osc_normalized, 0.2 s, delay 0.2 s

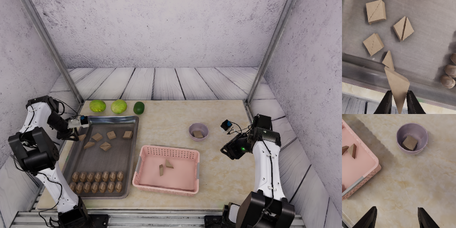R 266 -312 190, 43 37 -82, 64 -77 -1, 55. L 356 417 134, 5 -27 -96, -94 -34 5, 17. Camera -166 -79 887, 67 2 -74, 1 -100 -2

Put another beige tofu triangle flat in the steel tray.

[0.000, 0.000, 0.000, 0.000, 0.000, 0.000, -0.29, -0.002, -0.021, -0.105, 0.002, -0.002, 0.005, 0.65]
